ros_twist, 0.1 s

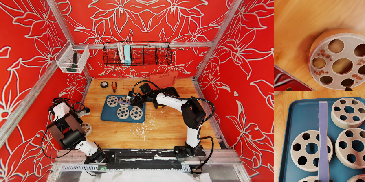R 331 73 136, 13 76 -64, 99 -17 0, 12. L 219 478 84, 1 0 -100, -77 -64 -1, 59. Camera -143 45 865, 64 -2 -77, -5 -100 -2

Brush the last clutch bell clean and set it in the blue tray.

right_twist: {linear: {x: 0.000, y: 0.000, z: 0.000}, angular: {x: 0.00, y: 0.00, z: 0.00}}
right_gripper: {position: 0.000}
left_twist: {linear: {x: 0.000, y: 0.000, z: 0.000}, angular: {x: 0.00, y: 0.00, z: 0.00}}
left_gripper: {position: 0.060}
